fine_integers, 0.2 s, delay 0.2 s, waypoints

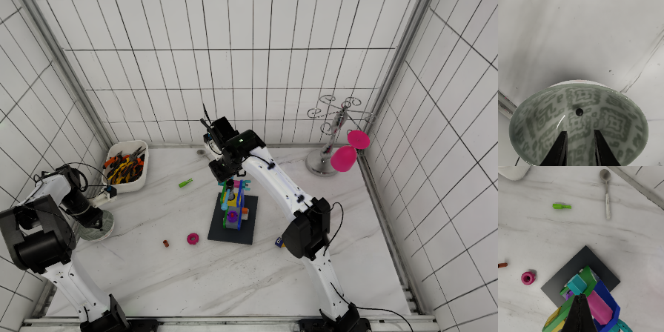R 417 24 226, 38 30 -88, 62 -79 0, 0. L 322 472 63, -1 0 -100, -54 -84 0, 24. Camera -126 -65 893, 65 0 -76, 0 -100 -1
41724,2360,22576,-27346,-9422,-6969,0,32200,47232,6308,30111,-8827,-70,2404

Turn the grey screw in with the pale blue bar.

41110,1647,23168,-27363,-9528,-6863,0,32241,47176,6234,30060,-8854,45,2368
